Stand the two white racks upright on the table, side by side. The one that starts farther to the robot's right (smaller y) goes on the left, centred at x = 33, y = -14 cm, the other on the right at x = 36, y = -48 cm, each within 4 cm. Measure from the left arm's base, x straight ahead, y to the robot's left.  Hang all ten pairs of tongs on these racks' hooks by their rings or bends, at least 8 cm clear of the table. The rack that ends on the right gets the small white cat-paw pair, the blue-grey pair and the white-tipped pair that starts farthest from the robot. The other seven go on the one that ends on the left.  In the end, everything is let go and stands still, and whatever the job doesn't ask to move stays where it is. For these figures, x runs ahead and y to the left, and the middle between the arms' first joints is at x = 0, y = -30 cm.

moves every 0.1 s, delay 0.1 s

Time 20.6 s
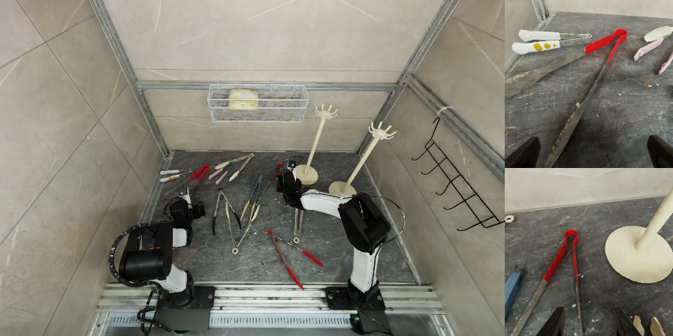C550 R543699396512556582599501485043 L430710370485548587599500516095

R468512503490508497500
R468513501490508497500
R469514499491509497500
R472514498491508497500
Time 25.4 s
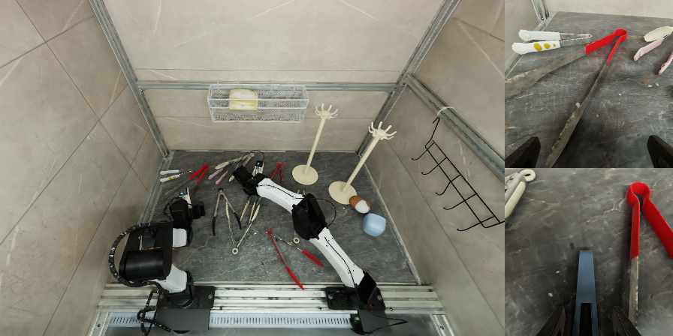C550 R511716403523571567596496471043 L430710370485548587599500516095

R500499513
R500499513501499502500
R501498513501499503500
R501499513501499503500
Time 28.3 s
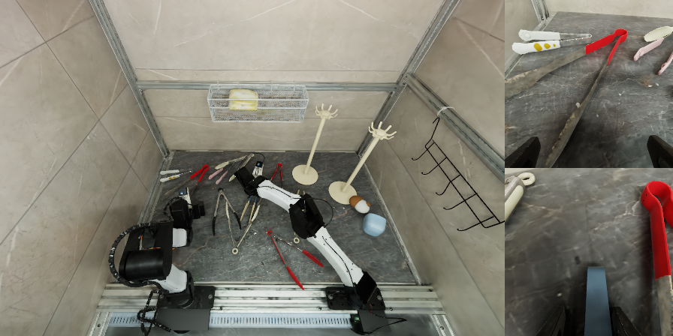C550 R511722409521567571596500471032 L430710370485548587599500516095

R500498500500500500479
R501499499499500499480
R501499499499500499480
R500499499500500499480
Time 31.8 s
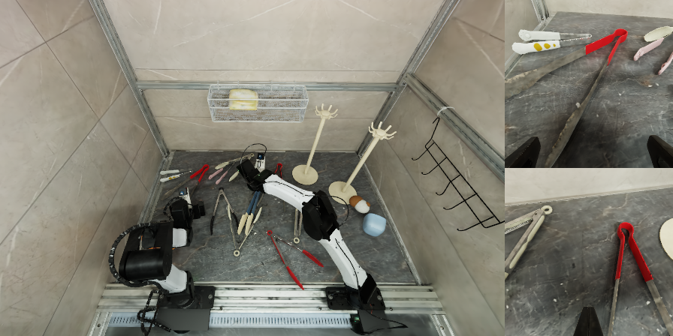C550 R515699403518564575598494481000 L430710370485548587599500516095

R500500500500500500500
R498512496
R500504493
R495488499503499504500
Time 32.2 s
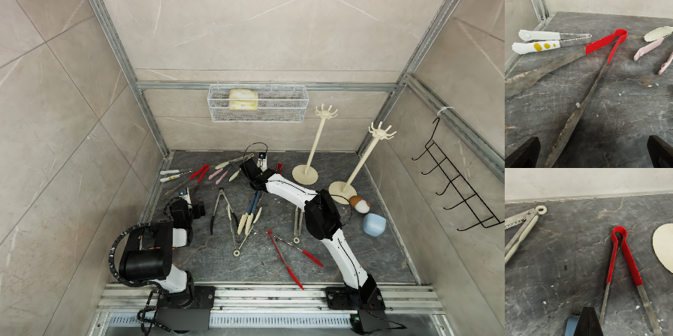C550 R517701404521564574598490482000 L430710370485548587599500516095

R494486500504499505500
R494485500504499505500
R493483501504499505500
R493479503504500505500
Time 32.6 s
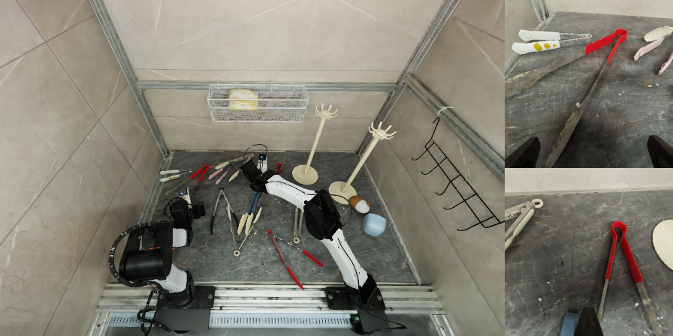C550 R518702403521565573598489482000 L430710370485548587599500516095

R495480503504500505500
R496483503503500504500
R497488502502500503500
R498494501
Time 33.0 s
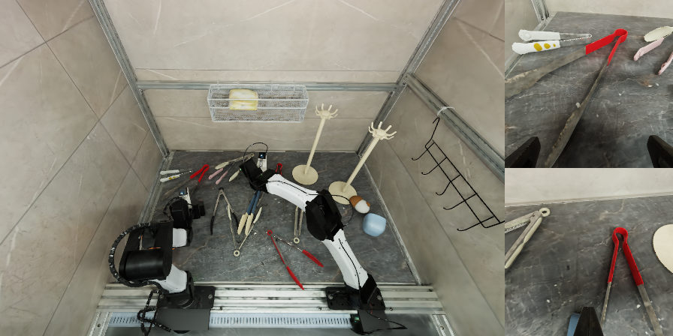C550 R516698404519563575598492482000 L430710370485548587599500516095

hold
R499502500
R500503500
R500504500
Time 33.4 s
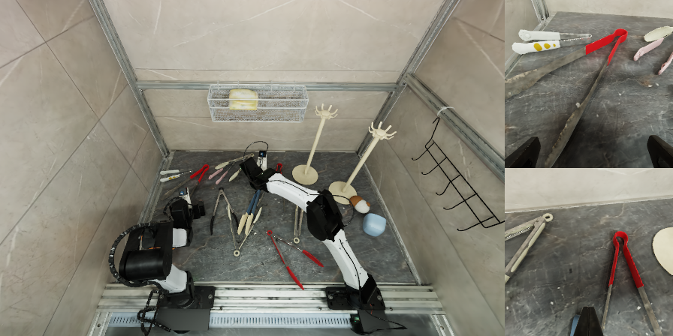C550 R516696404518563576598494482000 L430710370485548587599500516095

R500505499
R500505499
R497510490497502499537
R493516481496504497537
R490522473494506496524
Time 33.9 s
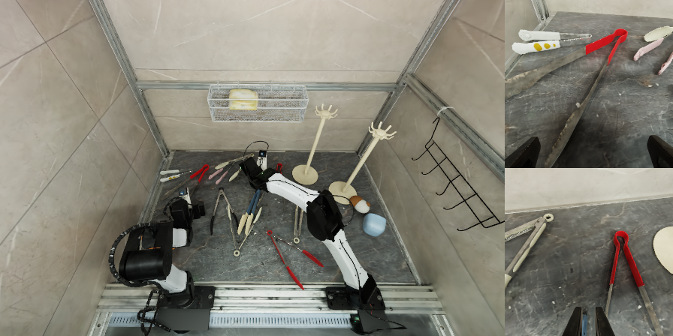C550 R515696403518563575598495481024 L430710370485548587599500516095

R490530469493507493500
R497537470492509491500
R505539474492509489500
R509535478493509489500
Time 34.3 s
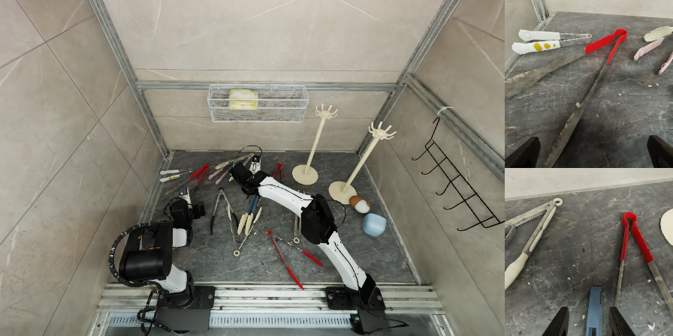C550 R508698395519567572598495479037 L430710370485548587599500516095

R512526486496507491500
R510521488497506491500
R509520489497505491500
R508521490497505491500
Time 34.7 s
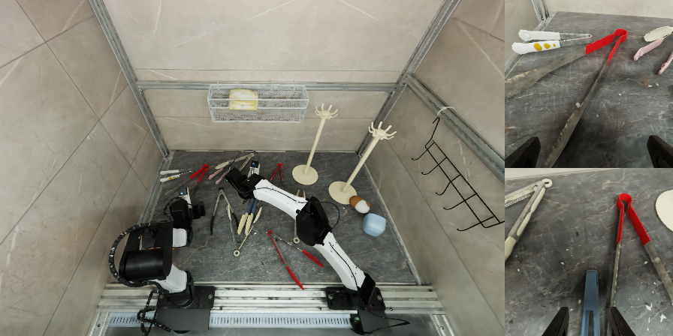C550 R507702390524569568596492474037 L430710370485548587599500516095

R507523489497504491500
R508523489497504491500
R508522489497504491500
R508521490498504491500
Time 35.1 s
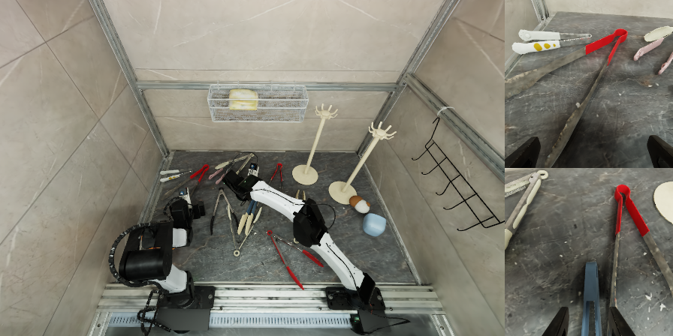C550 R506704388527570566595491472037 L430710370485548587599500516095

R509519493498503491500
R510518495499502491500
R510516497499502492500
R510516499499502492500
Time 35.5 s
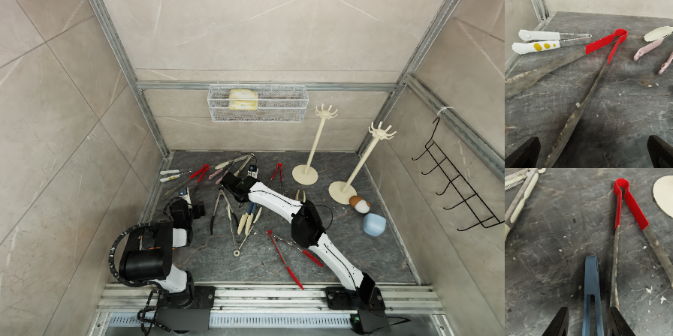C550 R506705386528571565595490470037 L430710370485548587599500516095

R510516498499501492500
R509516499499501492500
R509515498499501493500
R507513498499501494500
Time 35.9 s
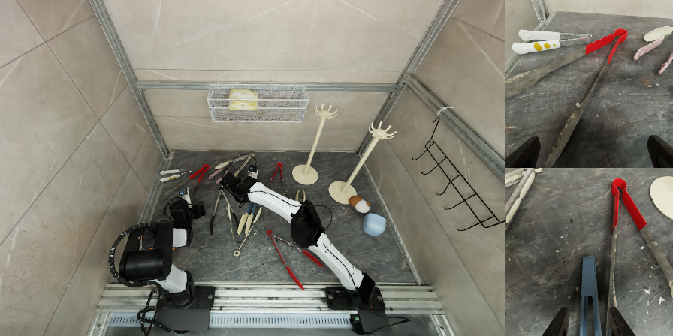C550 R507706386530570565594488469037 L430710370485548587599500516095

R505507499499500496500
R502502499
hold
hold
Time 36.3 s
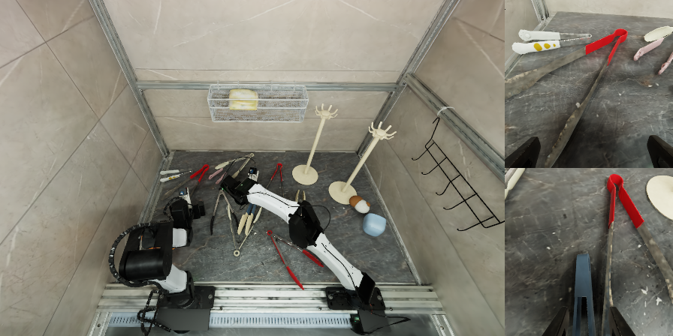C550 R508709386534569564594483469037 L430710370485548587599500516095

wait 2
R501508508500498501500
R502516514499497501500
R502514515500497502500
R499509518501497504500
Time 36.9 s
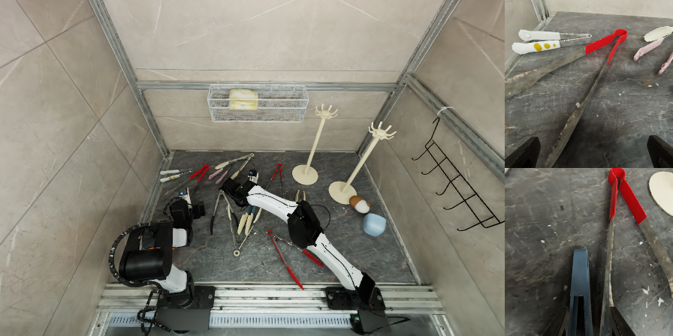C550 R509713386535569563593480471037 L430710370485548587599500516095

R501510518501498504500
R500509517501498505500
R499508515500499505500
R498507512500499505500
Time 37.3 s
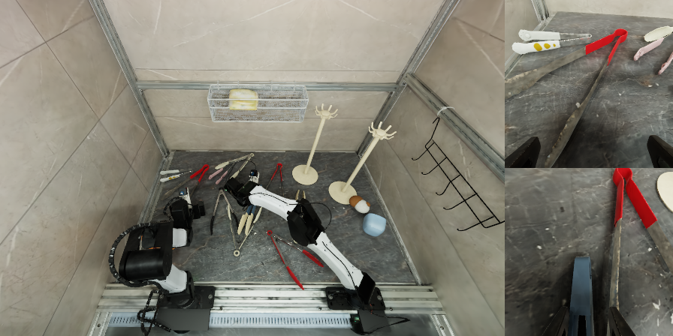C550 R510717389534568565594480472037 L430710370485548587599500516095

R499508511499499504500
R499511510499499504500
R500514509498499503500
R500515509498499503500
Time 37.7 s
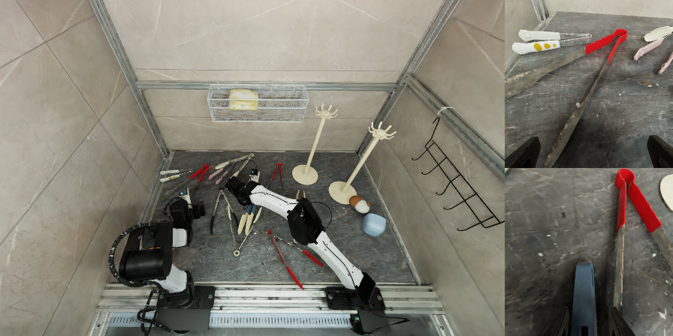C550 R511717391533568566594481472037 L430710370485548587599500516095

R500513508498499503500
R499510506498499503500
R499508505498499503500
R499508504498499503500
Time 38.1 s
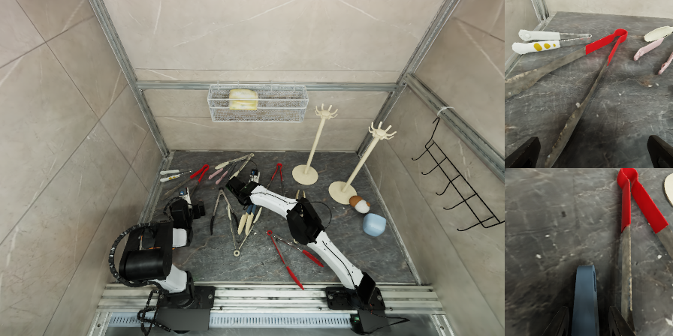C550 R511719392533568566594481472037 L430710370485548587599500516095

R499508504497499503500
R499507504497499503500
R500505503498500503500
R499503503
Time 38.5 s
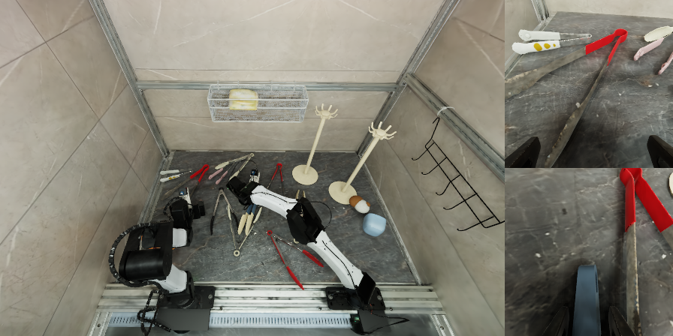C550 R511720393532569565595482473037 L430710370485548587599500516095

R498500501
hold
hold
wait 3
R499500500500500501463
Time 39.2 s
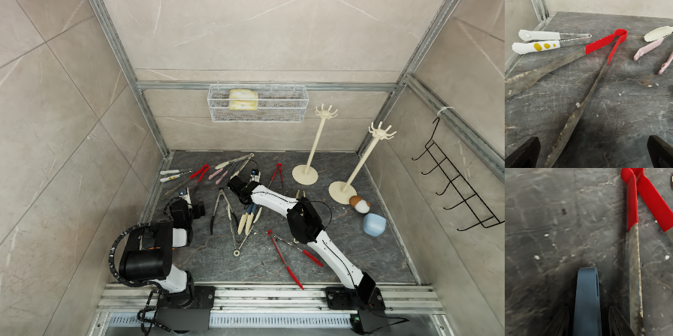C550 R511721393531570565595483473037 L430710370485548587599500516095

R499500500500500500463
R500499500500500500477
R500499500500500500477
R500499500500500500477
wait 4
R502485498
R504470495
R506450493502499501490
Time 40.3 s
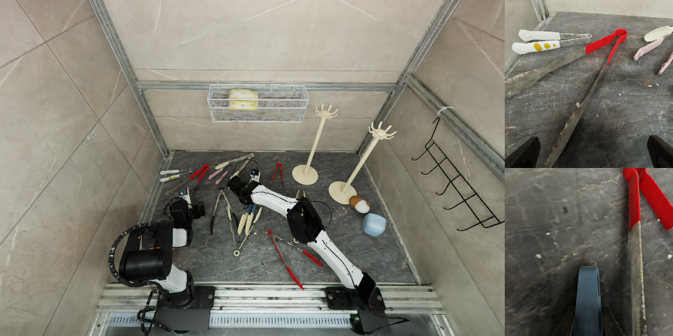C550 R511721393530570564595484473024 L430710370485548587599500516095

R508429492504497502490
R513409495510495504490
R509419499511496505490
R511418503513494507490
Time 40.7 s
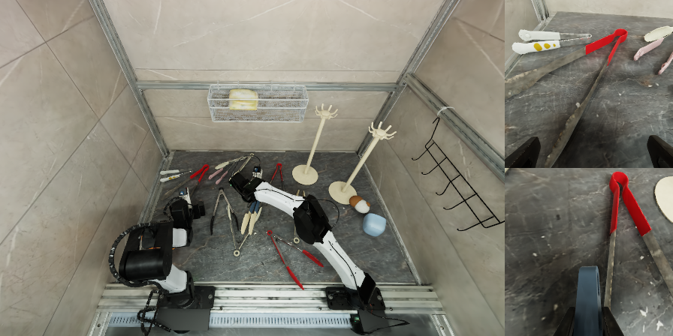C550 R514710390529571564595483476024 L430710370485548587599500516095

R516423508515493507490
R526422508516492506490
R518432510515494506490
R517424512517494508490
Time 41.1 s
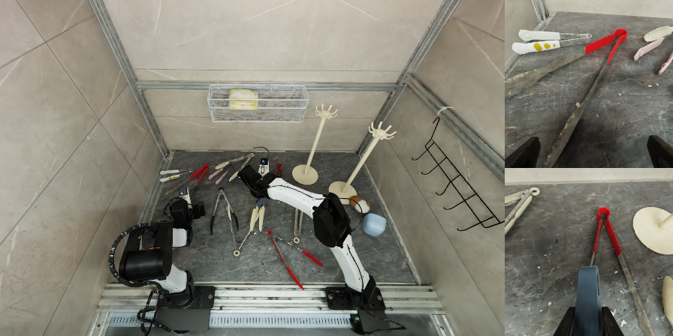C550 R520693390522567571597488481024 L430710370485548587599500516095

R519423510518493509490
R528421506519491508490
R522432507517494508490
R522425509519493509490
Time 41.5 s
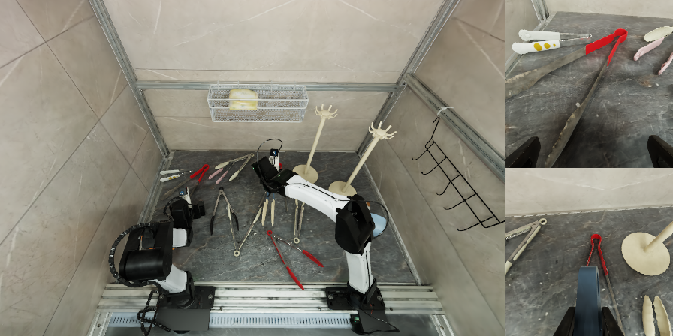C550 R528678391514560579599495486024 L430710370485548587599500516095

R523424507520492509490
R532423503521490508490
R525432503519493508490
R525426503522493509490
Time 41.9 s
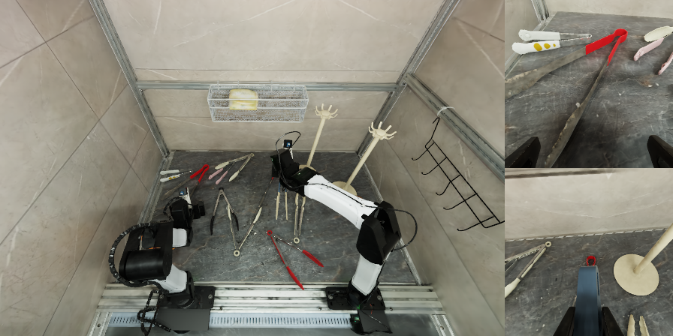C550 R538663393506551586600501492024 L430710370485548587599500516095

R525425502523491508490
R531425499524490508490
R537418499526491508490
R524430498523493508490
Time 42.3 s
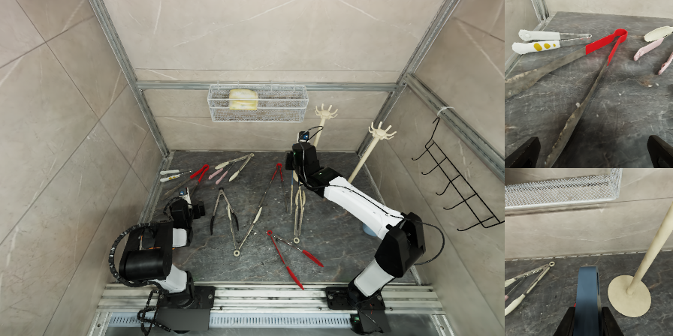C550 R548650394499540592600507499024 L430710370485548587599500516095

R518434495522492507490
R518440494522491506490
R523440493523491506490
R529433493525492506490
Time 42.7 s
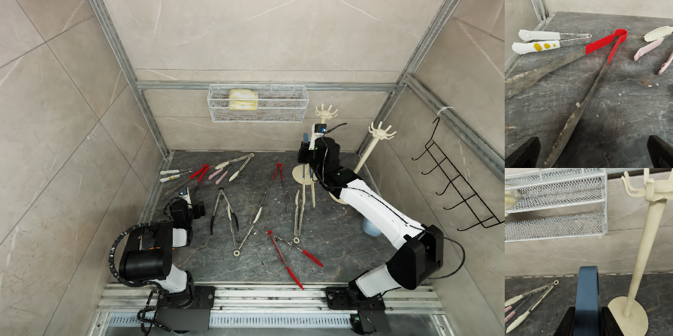C550 R556638395491527596599511506024 L430710370485548587599500516095

R528426492527491507490
R526425491529490506490
R525430491529490506490
R523435491528490505490
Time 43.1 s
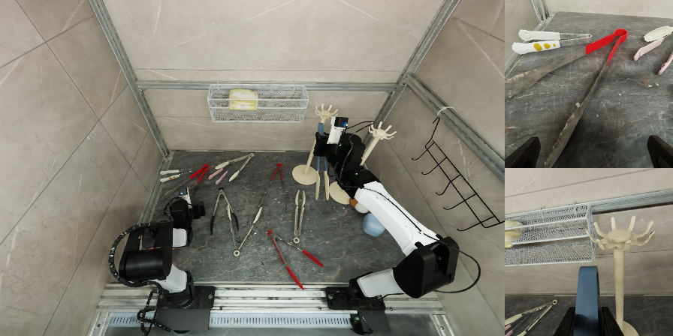C550 R567626396487511598598515511023 L430710370485548587599500516095

R518441493527489504490
R514445494526489503490
R510453498525489503490
R506463503524489503490
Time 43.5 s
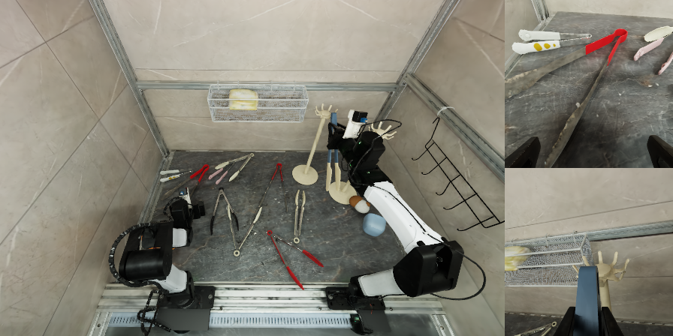C550 R576617399480495598597516520023 L430710370485548587599500516095

R502475508520490502490
R499480507517492502490
R497479503515494502490
R496475498515496502490
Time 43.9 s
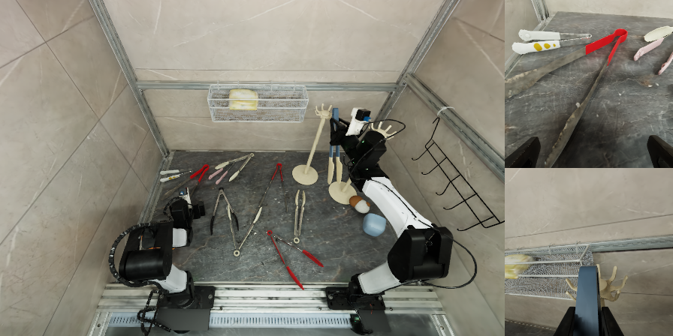C550 R578618405473486595595514529023 L430710370485548587599500516095

R498472496514497502490
R499471496513498502490
R500472496512499502490
R500471497512500502490
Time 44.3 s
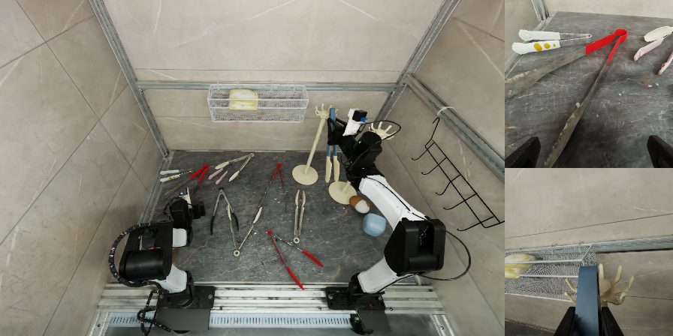C550 R577619408471484594594514532023 L430710370485548587599500516095

R501472498511500502490
R501474497510500501490
R501476495509500501490
R501477493508500501490
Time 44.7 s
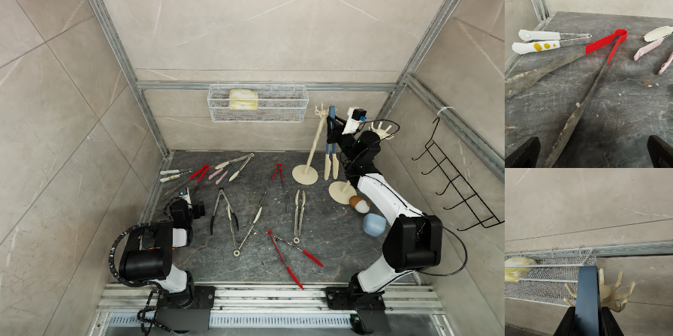C550 R576618409470481594594513533023 L430710370485548587599500516095

R502477493508500501490
R501477493508500501490
R501477493508500501490
R501479493507500501490
R501482494506500501490
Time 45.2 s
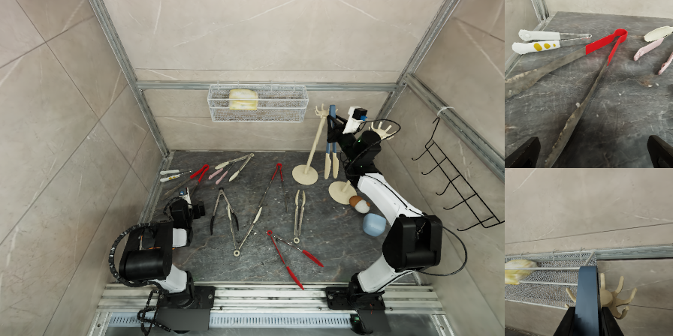C550 R576617409470479593594513533023 L430710370485548587599500516095

R501485494505500501490
R501488495504500501490
R501492496
R501494496
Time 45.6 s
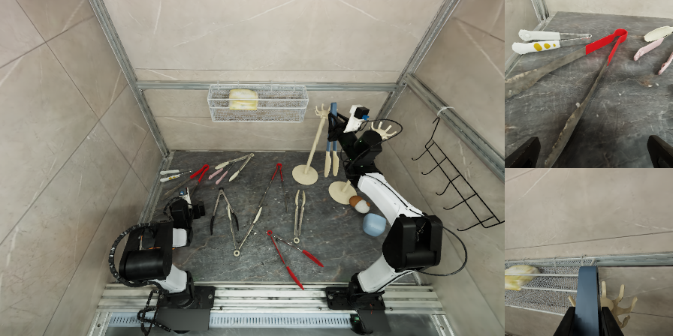C550 R576614409470475592593512533023 L430710370485548587599500516095

R501496497
R500497497
R500497497
R500497497
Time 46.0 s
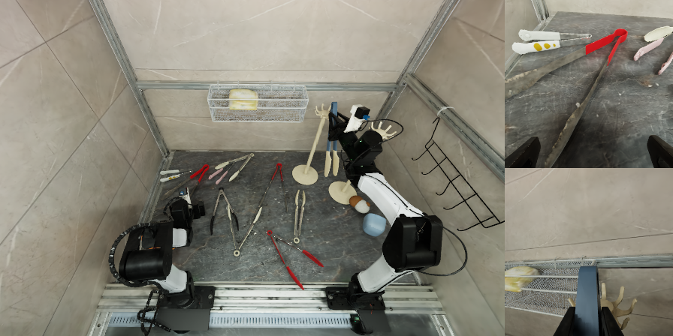C550 R577613408470474592593512533023 L430710370485548587599500516095

R500499498
hold
R500503501
R500503501
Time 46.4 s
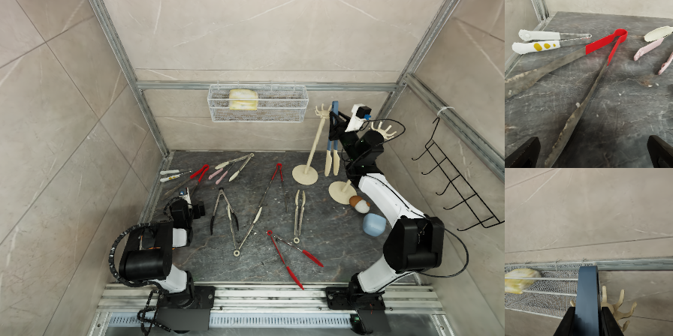C550 R577612407470473592593512534023 L430710370485548587599500516095

R500503501
R500503501
R500503501
R500503501
R500503501
R500503501
R498499505
R497496508498500500490
R496495513
R494497518
R494507522497500500490
R495516525495500500490
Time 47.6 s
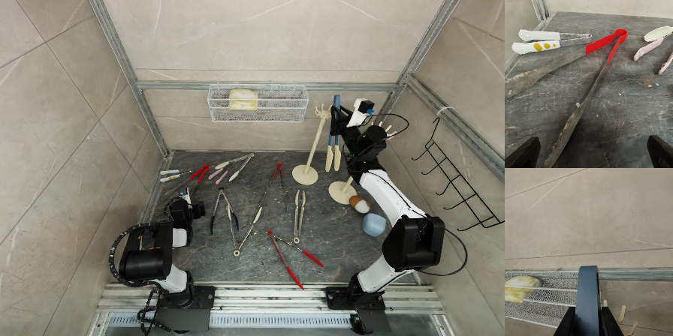C550 R577606409471470591593511534023 L430710370485548587599500516095

R495518524496500500490
R496516522498500500490
R496515518501500500490
R495513514504500500490
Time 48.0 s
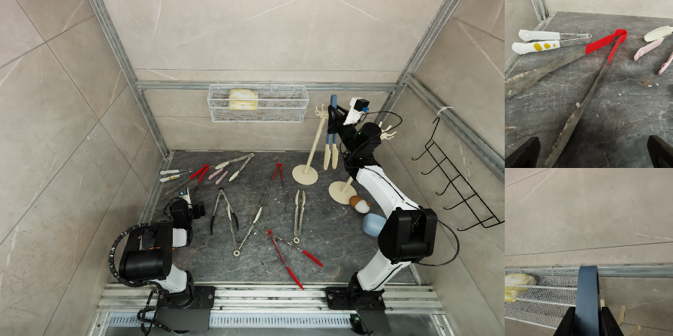C550 R576610414470473592593512534023 L430710370485548587599500516095

R496511510507500501490
R496511507509500501490
R496512505507500501490
R497516504506500501490
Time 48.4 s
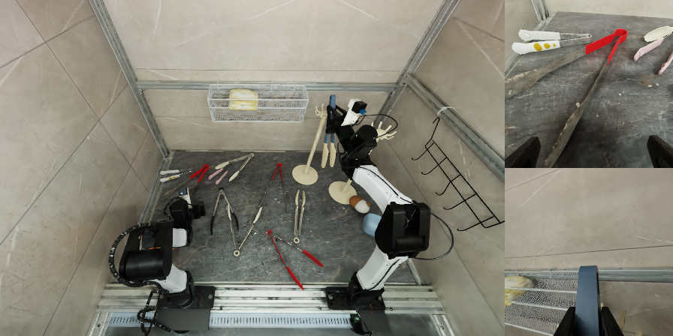C550 R576611416471467590593510534023 L430710370485548587599500516095

R497518504507500502490
R497517504505500501490
R497518504506500501490
R497518503506501502490
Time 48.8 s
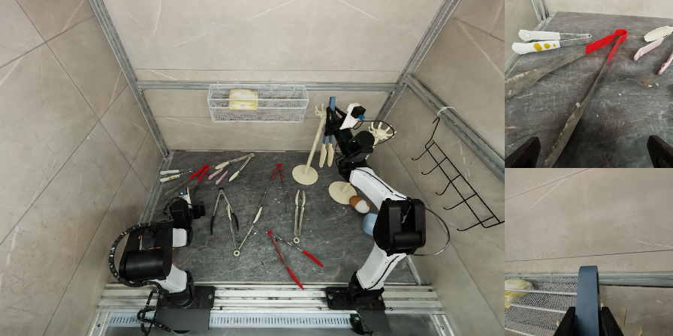C550 R576612416471460587593508535023 L430710370485548587599500516095

R497517504505501501490
R497516505
R497514505
R497513505
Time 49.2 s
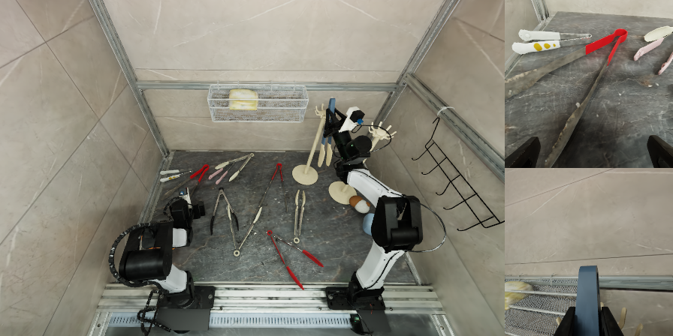C550 R576613415471454584593506536023 L430710370485548587599500516095

R497515506
R497517507497501501490
R497517507497500501490
R498513506497500501490
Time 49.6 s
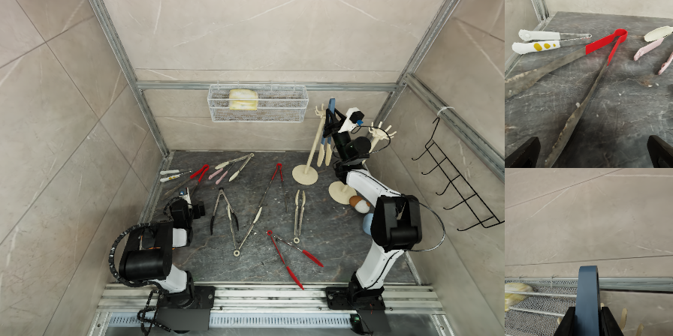C550 R576614415471454584593506535023 L430710370485548587599500516095

R500506503
hold
hold
hold
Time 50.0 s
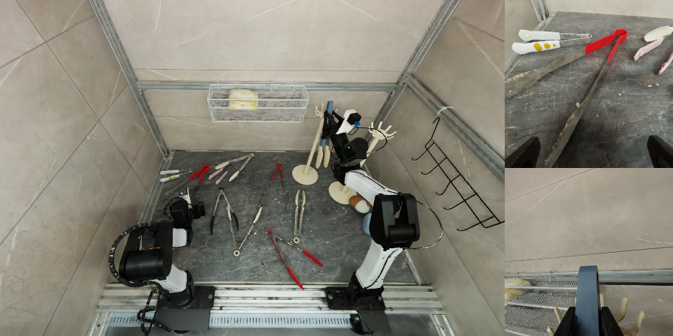C550 R575617417472455585593507535023 L430710370485548587599500516095

hold
R500499500500500500514
R500499500500500499507
R500499500500500499505
hold
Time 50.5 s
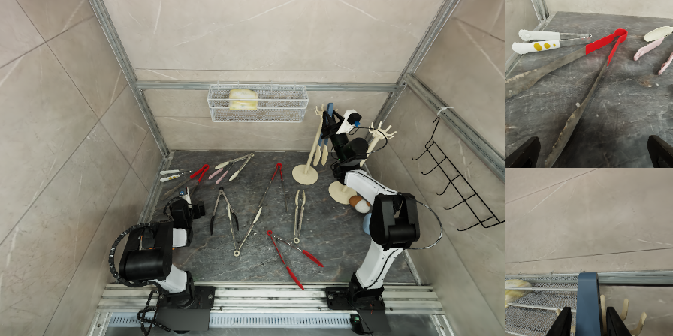C550 R575617416472454584593508535031 L430710370485548587599500516095

hold
hold
hold
hold
